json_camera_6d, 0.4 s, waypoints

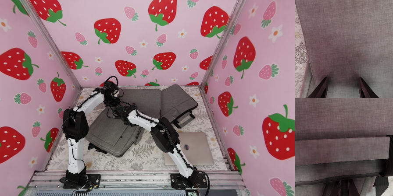R -91 170 921, 12 26 96, 99 8 -15, 13. L -248 53 992, 9 35 93, 97 17 -16, 50. Camera 879, -2 -63 -78
{"right": {"position": [-0.091, 0.170, 0.921], "rotation": [0.115, -0.963, 0.243, 0.986, 0.081, -0.145], "gripper": 0.013}, "left": {"position": [-0.248, 0.053, 0.992], "rotation": [0.211, -0.923, 0.321, 0.973, 0.167, -0.158], "gripper": 0.050}}

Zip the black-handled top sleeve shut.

{"right": {"position": [-0.131, 0.168, 0.924], "rotation": [0.093, -0.968, 0.233, 0.992, 0.071, -0.102], "gripper": 0.008}, "left": {"position": [-0.243, 0.063, 0.999], "rotation": [0.244, -0.908, 0.340, 0.965, 0.194, -0.176], "gripper": 0.050}}
